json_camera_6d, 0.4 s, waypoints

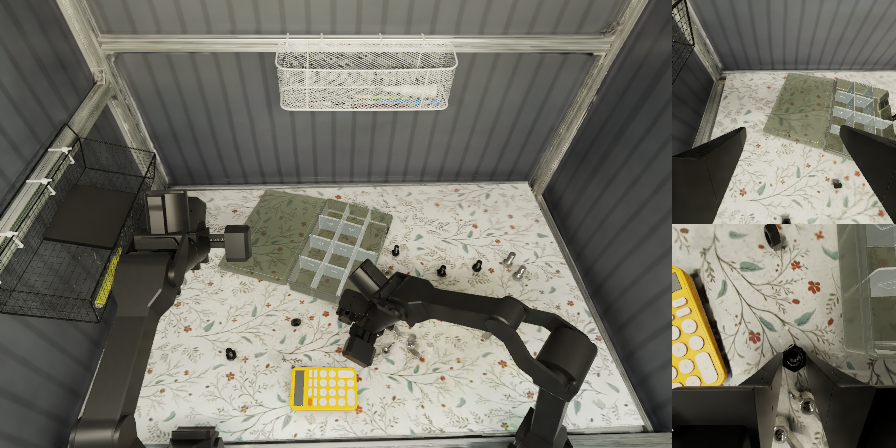R 47 239 896, -38 47 80, 36 -72 59, 18. L -241 23 752, 0 -18 98, 100 -1 -1, 86. Camera 887, 0 -63 -77
{"right": {"position": [0.047, 0.239, 0.896], "rotation": [-0.852, -0.512, -0.106, 0.360, -0.722, 0.591], "gripper": 0.018}, "left": {"position": [-0.241, 0.023, 0.752], "rotation": [-0.014, -0.983, -0.181, 1.000, -0.013, -0.006], "gripper": 0.086}}

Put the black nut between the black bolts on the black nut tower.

{"right": {"position": [0.046, 0.241, 0.899], "rotation": [-0.851, -0.513, -0.109, 0.360, -0.722, 0.591], "gripper": 0.032}, "left": {"position": [-0.241, 0.023, 0.752], "rotation": [-0.012, -0.983, -0.182, 1.000, -0.012, -0.005], "gripper": 0.086}}
